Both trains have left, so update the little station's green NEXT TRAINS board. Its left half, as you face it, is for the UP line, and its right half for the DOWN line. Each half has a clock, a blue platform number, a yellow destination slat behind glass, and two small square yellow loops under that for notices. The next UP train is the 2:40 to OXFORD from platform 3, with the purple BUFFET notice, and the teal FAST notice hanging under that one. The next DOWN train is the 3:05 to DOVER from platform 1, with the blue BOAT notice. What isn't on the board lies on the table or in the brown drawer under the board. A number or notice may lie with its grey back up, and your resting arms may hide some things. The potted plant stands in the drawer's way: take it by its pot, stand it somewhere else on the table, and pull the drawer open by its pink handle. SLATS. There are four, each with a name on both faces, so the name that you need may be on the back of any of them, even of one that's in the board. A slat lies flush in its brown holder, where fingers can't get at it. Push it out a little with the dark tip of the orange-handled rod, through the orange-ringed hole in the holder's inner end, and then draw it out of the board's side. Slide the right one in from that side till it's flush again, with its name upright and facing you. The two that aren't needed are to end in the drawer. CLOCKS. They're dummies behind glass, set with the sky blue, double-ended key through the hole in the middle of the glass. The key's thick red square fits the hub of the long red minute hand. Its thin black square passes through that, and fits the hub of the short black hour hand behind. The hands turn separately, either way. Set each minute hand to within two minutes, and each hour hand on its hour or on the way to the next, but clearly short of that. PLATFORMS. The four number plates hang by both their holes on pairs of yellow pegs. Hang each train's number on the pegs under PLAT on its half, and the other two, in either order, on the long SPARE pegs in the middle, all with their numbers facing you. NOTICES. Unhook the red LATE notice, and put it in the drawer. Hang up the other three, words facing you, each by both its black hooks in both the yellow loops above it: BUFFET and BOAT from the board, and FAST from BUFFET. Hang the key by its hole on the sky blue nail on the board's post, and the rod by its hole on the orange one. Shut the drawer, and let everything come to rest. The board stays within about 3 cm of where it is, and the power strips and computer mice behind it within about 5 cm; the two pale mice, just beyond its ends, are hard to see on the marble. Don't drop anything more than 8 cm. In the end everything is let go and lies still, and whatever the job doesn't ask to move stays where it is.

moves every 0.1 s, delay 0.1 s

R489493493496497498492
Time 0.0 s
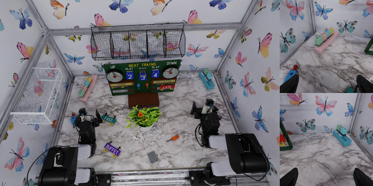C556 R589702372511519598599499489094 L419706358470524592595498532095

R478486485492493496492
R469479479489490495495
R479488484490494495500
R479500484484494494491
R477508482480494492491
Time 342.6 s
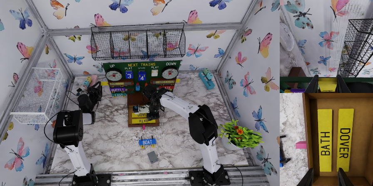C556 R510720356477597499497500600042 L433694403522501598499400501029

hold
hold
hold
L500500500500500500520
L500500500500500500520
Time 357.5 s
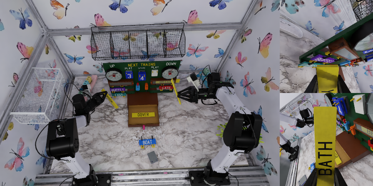C556 R549676369405527514526546585029 L443699389553523581560422483029

R499507502500500497490 L533499490502522520490
R499507502499500497490 L532500489502523520490
R499507501498500497490 L531500488502522520490
R499506501 L532500486501522520490
R499505501 L531502485501522520490
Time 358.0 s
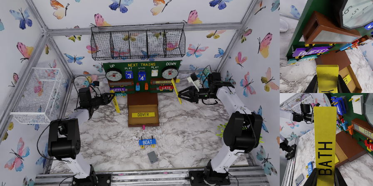C556 R549677369405529514527544586029 L455701387565539566571439466029

R499502501 L530503484500522520490
L528506485500521520490
L527510484499520521490
L526515484498520521490
L525520483497520521490
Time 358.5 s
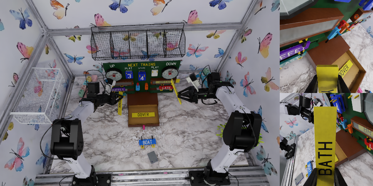C556 R549678370406531514527544586029 L468700384569554549572458445029

L524522483496519521490
L524521481496519521490
L524519481497519522490
L523518481497519522490
L521518481497519522490
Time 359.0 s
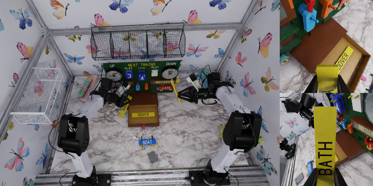C556 R549678370406531514527544585029 L480705379563571531564475427029

L520519481496518522490
L520520480496518522490
L520520479496518522490
L519520478496518522490
L518519478497518522490
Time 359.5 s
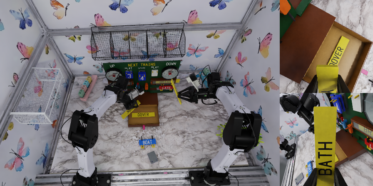C556 R549678370406531514527544585029 L492710374549586517549490413029

L517519477497518522490
L517519477497517523490
L517519477496517523490
L514519477496516522490
L510518478496514521490
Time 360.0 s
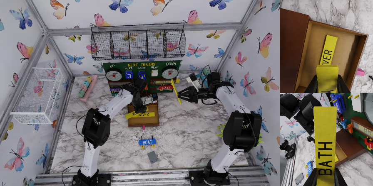C556 R549678370406531514527544585029 L504715367529595508527500404029

L504516480496512519490
L502513483496509516490
L500511485496507513490
L499510487496506511490
L499509488497505510490
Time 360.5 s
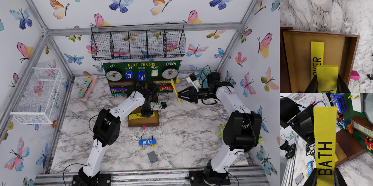C556 R549678370406531514527544585029 L510719362514599504511503401029

L499508489497504509490
L500508489497504509490
L502508488496504509490
L500508490496503507490
L497507491496502506490
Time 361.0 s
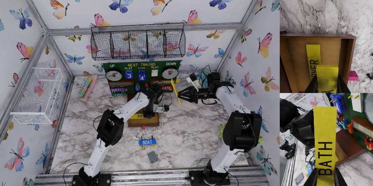C556 R549678370406531514527544585029 L512720360507600504505504400029

L494506492496500505490
L496505493496500504490
L496505494497500504490
L496505494497500504490
L496505495497500503490
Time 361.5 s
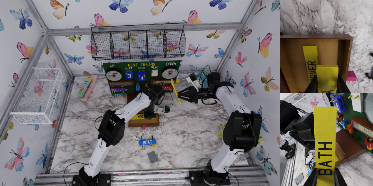C556 R549678370406531514527544585029 L512721359505600503504503400029

L497503497498499502490
L499501498
hold
hold
hold
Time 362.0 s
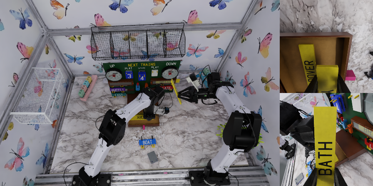C556 R549678370406531514527544585029 L511722358502600501504501400029

hold
L501509500
L501516501
L500521500
L500521500
L501520500
L501518501
L501517500
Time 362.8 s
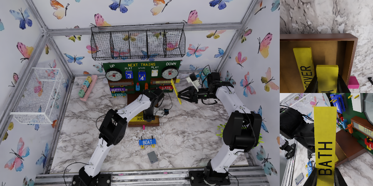C556 R549678370406531514527544585029 L511727358502600500504500400029

L501516500
L500515500
L500515500
L500514499
L500512499
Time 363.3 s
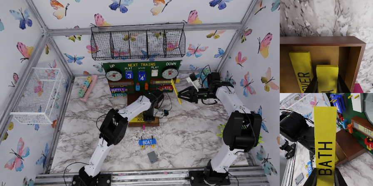C556 R549678370406531514527544585029 L511730358503600501504501400029

L499510499
L499508499
L499507498
L499507498
L499507498
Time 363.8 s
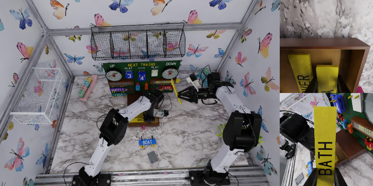C556 R549678370406531514527544585029 L511731359503600501504501400029

L499506498
L500504499
hold
hold
hold
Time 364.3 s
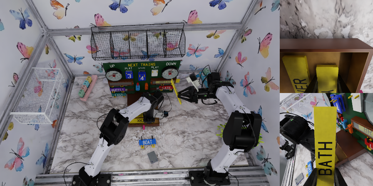C556 R549678370406531514527544585029 L511733358502600501504501400029

hold
L499500500500500500514
L500500500500500500511
L499499500500500500507
hold
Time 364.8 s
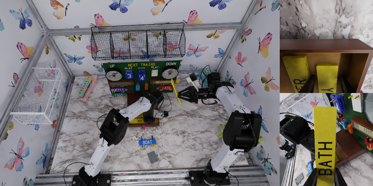C556 R549678370406531514527544585029 L511733358502600501504501400040

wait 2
L499491500
L499482500
L499466501
L499450502
L499457502
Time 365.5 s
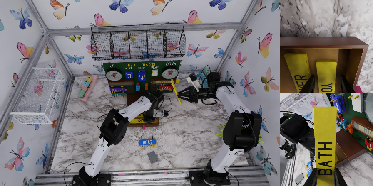C556 R549678370406531514527544585029 L511730358502600500504500400040

L497471498
L495483495
L497485497
L499485500
L500485501
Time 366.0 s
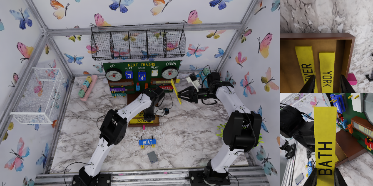C556 R549678370406531514527544585029 L511725358501600499504499400040

L501485501
L502486502
L502488502
L502491502
L501496501
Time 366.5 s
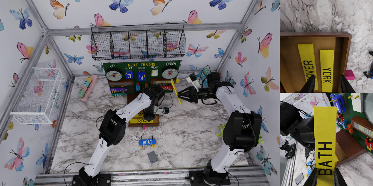C556 R549678370406531514527544585029 L511721358502600501504501400040

hold
L500502500
L500502500
L500502500
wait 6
L495494499505503495500
L490487498510506490500
L487479499515509486500
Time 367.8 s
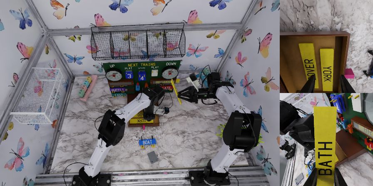C556 R549678370406531514527544585029 L509721357503600501502501400040

L493469508521510481500
L498468513524511478505
L498473512523512479505
L499476512523513480500
L499476512523513480500
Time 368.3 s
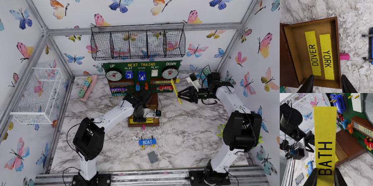C556 R549678370406531514527544585029 L501711353522596520493522403044

R486498494492500502490 L499474511523513479500
R473495489484500503490 L499471510523513479500
R462493483478500504490 L499469509524514479500
R460489480475502504490 L500469508524514479500
R463484481475504504490 L499469506524515479506
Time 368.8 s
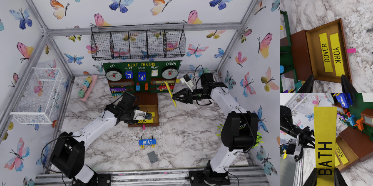C556 R540679366405530506524559577029 L495702353544582537488546412044

R465482483475505503490 L499468506524515479506
R465483485475505503490 L498466505524515479505
R464486486475505503490 L498465504524515479500
R464487487475505503490 L498465502524516479500
R464486488475506503490 L497464500525516479500
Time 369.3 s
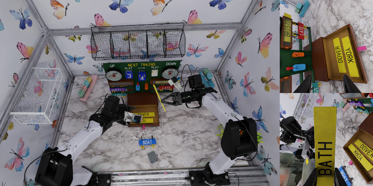C556 R524675357404527496521583551029 L490693353565560547489568428051

R464484490476506503490 L497464498525516480500
R465483490477507503490 L496463496525516480500
R464482491477507503490 L495462496525516480500
R464482492477508503490 L494463494526517480500
R477483499486508502490 L498470494520513485500
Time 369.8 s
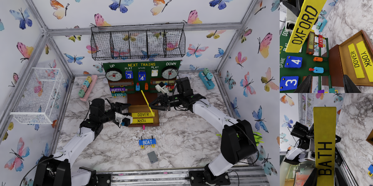C556 R508673349403522486520597516029 L484684353582532548498585448051

R479483500488508502490 L499472492519513486500
R481483501490508503490 L498475493517512487500
R480485499490508503490 L494480494515510488500
R485487499494507503490 L497487495510508491500
R488487502496507503490 L498489494508507492500
